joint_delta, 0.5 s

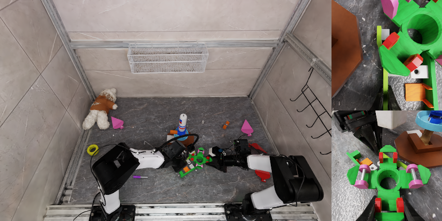R joints 2 87 23 -2 -56 -61, 237 -164 47, 22 83 -51, 97 -26 0, 34. L joints -51 104 52 -6 5 7, 243 -26 20, 25 -47 -85, -87 -49 1, 5. Camera -122 67 897, 64 -1 -77, -1 -100 0

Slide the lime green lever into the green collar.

R499501506487498490488 L484492487512491481495
